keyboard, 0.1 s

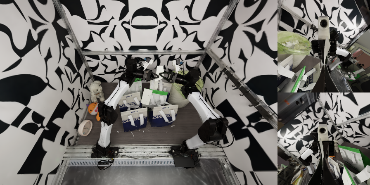R 157 433 509, -96 -10 27, 16 60 79, 0. L 130 449 502, 98 0 -20, -16 -58 -80, 0. Camera 893, 1 78 63, 100 -1 0

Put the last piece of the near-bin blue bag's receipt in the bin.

R> x1 L> x1
